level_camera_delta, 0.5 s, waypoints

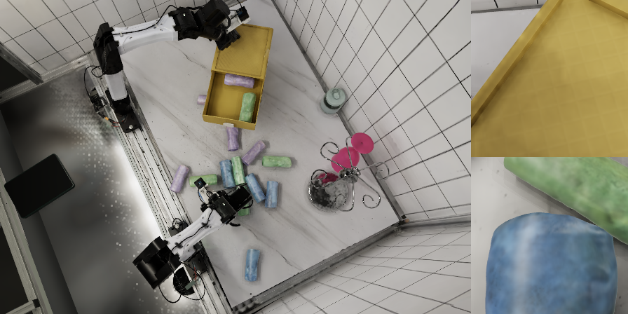R -82 1321 148, -27 91 31, 78 2 62, 38. L 4 1155 706, 64 73 26, 38 0 -93, 0. Camera 1391, 0 97 23, 100 0 0

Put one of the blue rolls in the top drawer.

R501496503502500500477 L496509499499500504500
